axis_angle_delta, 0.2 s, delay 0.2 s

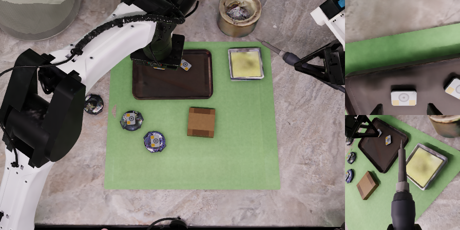R 350 -240 124, 18 76 -63, 60 -59 -54, 18. L 401 40 34, 13 -2 -99, -16 -99 0, 44. Camera 0 5 859, 32 1 -95, 0 -100 -1

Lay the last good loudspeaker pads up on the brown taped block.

right position: 0.0 0.0 0.0; rotation: 0.65 -0.61 0.46 0.2; gripper: 0.0
left position: -0.2 0.1 -1.7; rotation: 0.84 0.54 0.02 0.6
